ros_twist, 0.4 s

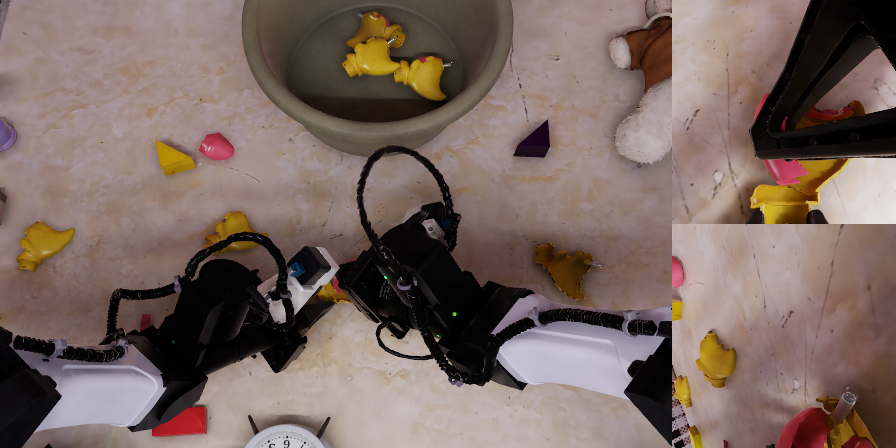R 267 24 49, 45 61 -66, -37 -54 -75, 5. L 241 58 29, 48 -64 -60, -80 -60 1, 22. Camera -7 -1 850, 39 4 -92, 2 -100 -4

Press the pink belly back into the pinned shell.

right_twist: {linear: {x: 0.001, y: 0.000, z: 0.000}, angular: {x: -0.01, y: 0.00, z: 0.00}}
right_gripper: {position: 0.001}
left_twist: {linear: {x: 0.000, y: 0.000, z: 0.000}, angular: {x: 0.00, y: 0.00, z: -0.01}}
left_gripper: {position: 0.016}
